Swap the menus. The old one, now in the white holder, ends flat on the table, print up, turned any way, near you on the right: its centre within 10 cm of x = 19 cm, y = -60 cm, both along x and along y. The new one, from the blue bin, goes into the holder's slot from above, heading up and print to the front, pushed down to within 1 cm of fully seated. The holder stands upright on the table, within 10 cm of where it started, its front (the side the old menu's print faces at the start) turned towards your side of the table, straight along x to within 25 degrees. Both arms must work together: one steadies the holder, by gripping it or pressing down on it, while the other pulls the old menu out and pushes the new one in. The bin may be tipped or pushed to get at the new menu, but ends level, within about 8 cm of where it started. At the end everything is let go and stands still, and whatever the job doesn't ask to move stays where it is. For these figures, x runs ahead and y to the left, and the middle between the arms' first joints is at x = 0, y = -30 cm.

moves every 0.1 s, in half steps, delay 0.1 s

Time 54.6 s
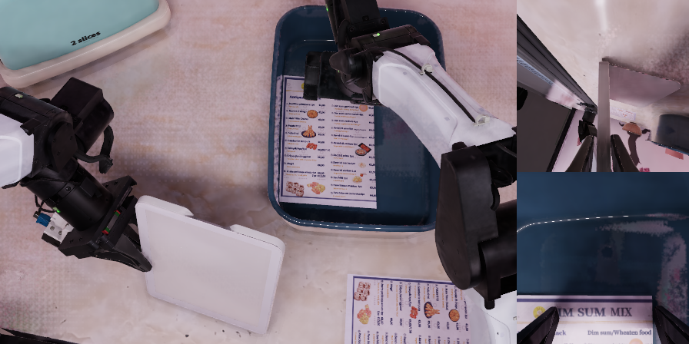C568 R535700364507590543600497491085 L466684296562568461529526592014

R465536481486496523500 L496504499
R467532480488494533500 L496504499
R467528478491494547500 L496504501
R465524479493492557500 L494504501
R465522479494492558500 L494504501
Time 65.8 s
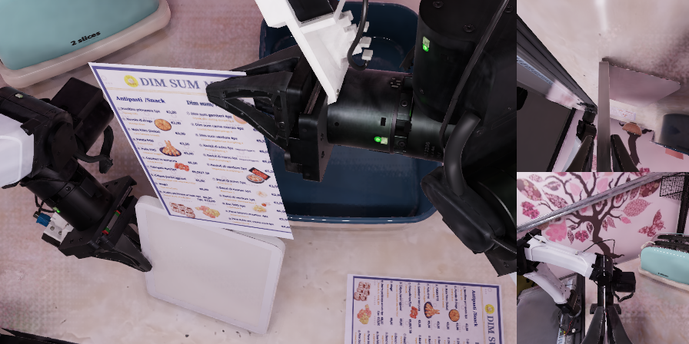C568 R495605308407518533536525590000 L466684296562568461529526592014

R481512508500502508500 L496504501
R487510507499502506500 L494504501
R487508509501502506500 L494504501
R489506508501500506500 L496504501
R491508508 L496504499
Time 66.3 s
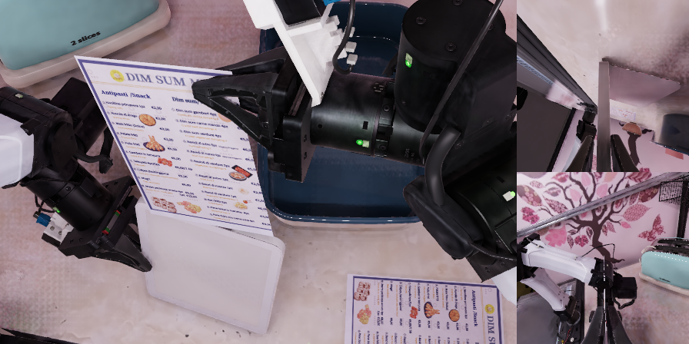C568 R492606309407513534537525590000 L466684296562568461529526592014

R495510505 L496504499
R495510505 L496504501
R495514505 L494504501
R495514505 L494504501
R496514503 L496504501
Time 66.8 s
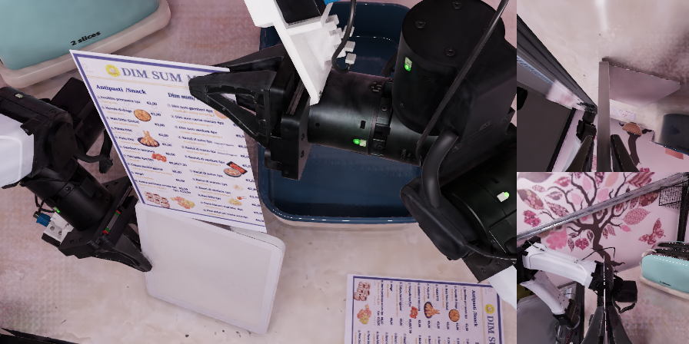C568 R491605310407511534536525590000 L466684296562568461529526592014

R496510503 L496504499
R498504500 L496504499
R500500500 L494504501
L494504501
L496504499
R507508494503502504500 L496504499
R513516491503502505500 L496504499
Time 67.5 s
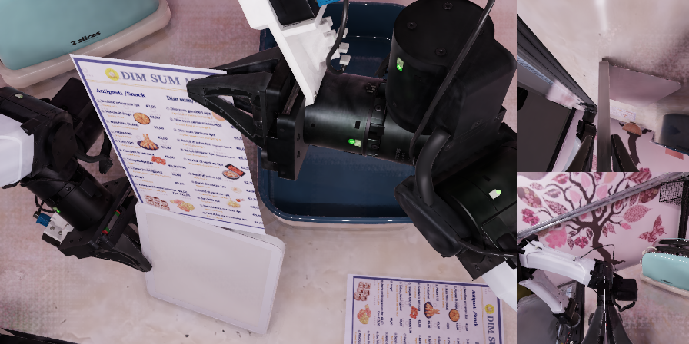C568 R491607310407512534536526589000 L466684296562568461529526592014

R518520486504504507500 L494504501
R521504483506504511500 L494504501
R523492483511504514500 L496504501
R522486485511504514500 L496504499
R518486486509504513500 L496504499
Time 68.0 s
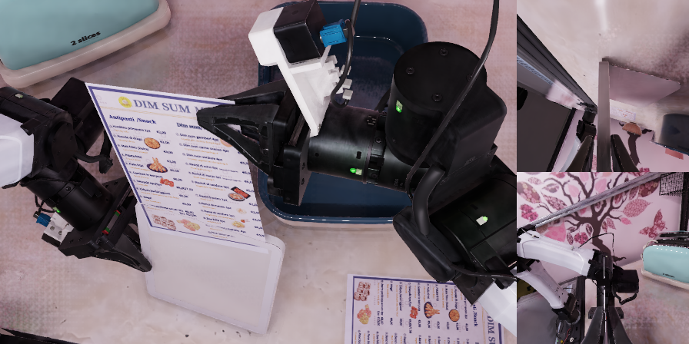C568 R492615308407510535536528589000 L466684296562568461529526592014

R513484491506504509500 L494504501
R513486493506504509500 L494504501
R515490493506504509500 L496504501
R515494493506504509500 L496504499
R515496493504504509500 L496504499
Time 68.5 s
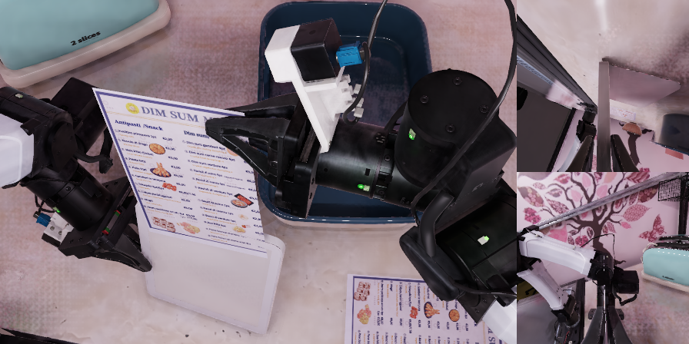C568 R494616306407505536536527589000 L466684296562568461529526592014

R511490496504504507500 L494504501
R509486496503504505500 L494504501
R508484498503502505500 L496504501
R508484498503502504500 L496504499
R508484498 L496504499
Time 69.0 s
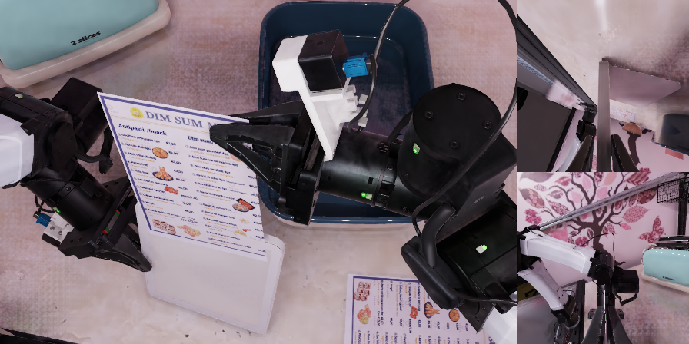C568 R494618306407504536536528589000 L466684296562568461529526592014

R508484498503502504500 L494504501
R508484498 L494504501
R505486497 L496504501
R504490497 L496504499
R502496498 L496504501
L494504501
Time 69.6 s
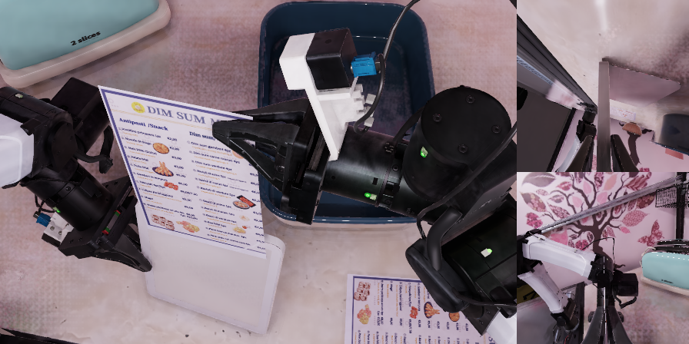C568 R495616306407501537536527589000 L466684296562568461529526592014

L494504501
R510516490503502505500 L496504499
R519530484504504511500 L496504499
R528548476506504517500 L496504499
R526550478506506519500 L494504501
R521556475508506519500 L494504501
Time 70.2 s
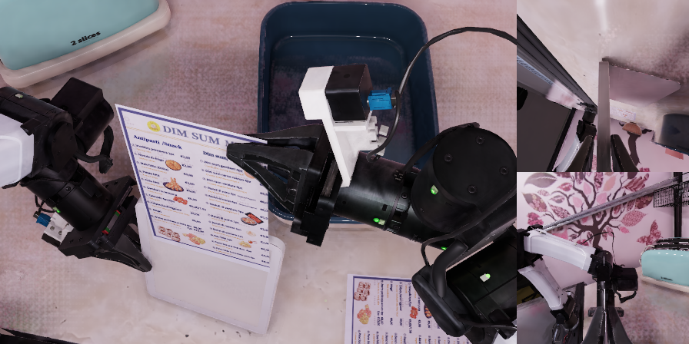C568 R498623303408497539537528589000 L466684296562568461529526592014

R517556474510506518500 L496504501
R511532483509504514500 L496504501
R503532487509504513500 L496504501
R497534486508504509500 L494504501
R495552485503502505500 L496504501
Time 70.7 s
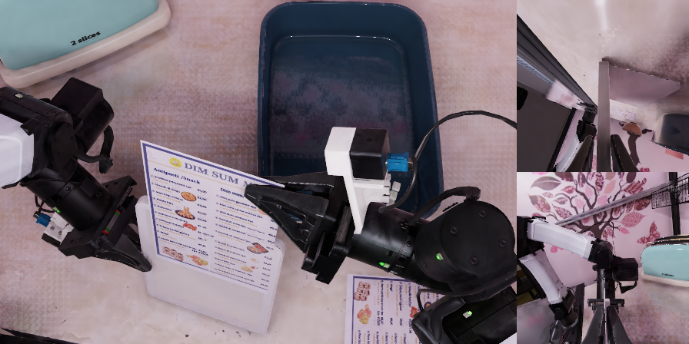C568 R501634298409488541536528589000 L466684296562568461529526592014

R493542493 L496504499
R493534495 L496504499
R493530493 L494504501
R492536491 L494504501
R493538493 L496504501
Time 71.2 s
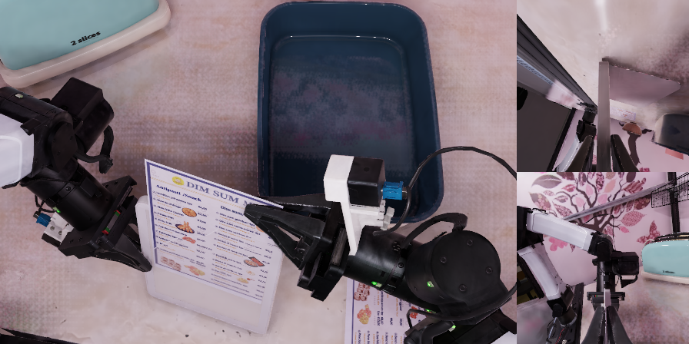C568 R501641296410486541536527589000 L466684296562568461529526592014

R493532495 L496504499
R493524497 L496504501
R493524497 L494504501
R493528495 L494504501
R493532495 L496504499
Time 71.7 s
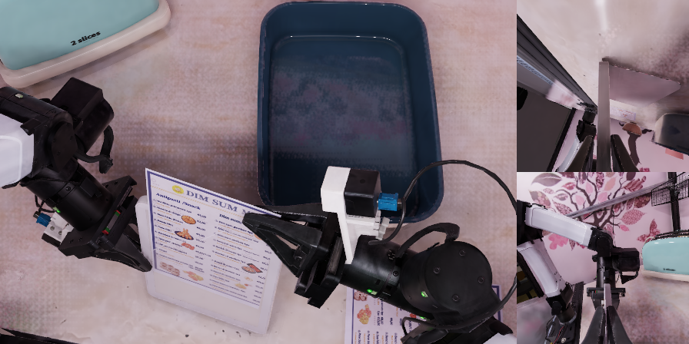C568 R500644295410485541536527589000 L466684296562568461529526592014

R493534495 L496504499
R493526495 L496504499
R495520497 L494504501
R496516499 L494504501
R496516499 L496504501
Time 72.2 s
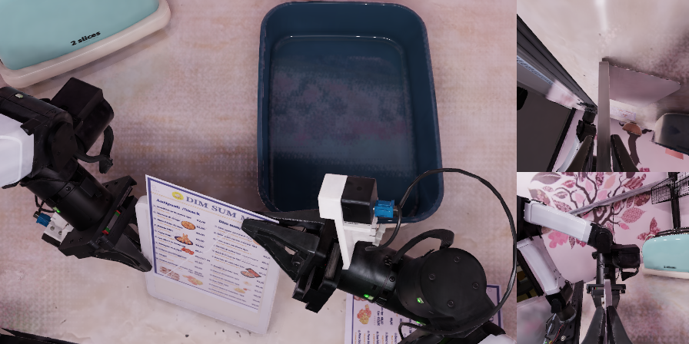C568 R500646294410485541536528589000 L466684296562568461529526592014

R496516499 L496504499
R496516499 L496504501
R496516499 L494504501
R496512499 L494504501
R496512499 L496504499
R496512499 L496504499
